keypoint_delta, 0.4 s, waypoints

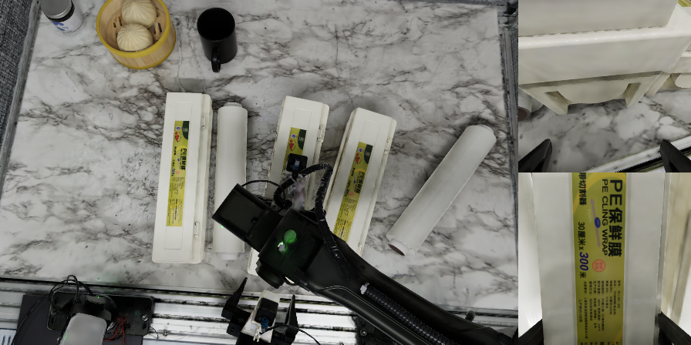R 45 668 67, 8 94 33, 98 -1 -22, 83. L 15 748 -82, 28 49 82, 94 1 -33, 93. Camera 780, 0 98 21, 100 0 0

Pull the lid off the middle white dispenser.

R499502500515500495488499500 L500498501499502499499503498
